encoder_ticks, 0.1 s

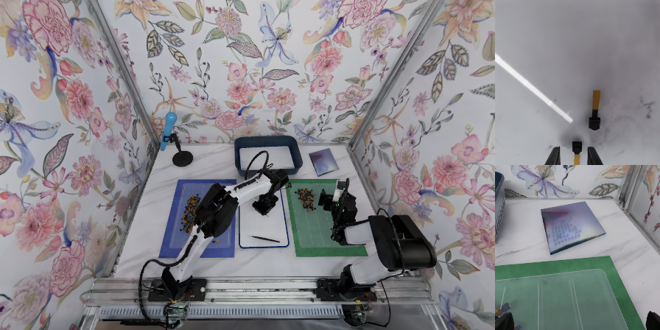R joints 2 89 14 57 14 -1, 364 -334 89, 93 -21 -30, -20 -98 9, 94. L joints -47 133 109 -67 1 -94, 304 -20 26, -1 0 -100, 73 -68 -1, 20. Camera -138 65 873, 64 -1 -76, 0 -100 1
2068,3059,2209,2695,2210,2035,94,1508,3564,3289,1289,2062,982,20

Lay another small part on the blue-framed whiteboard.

2068,3059,2209,2695,2210,2035,94,1512,3548,3328,1239,2062,986,21
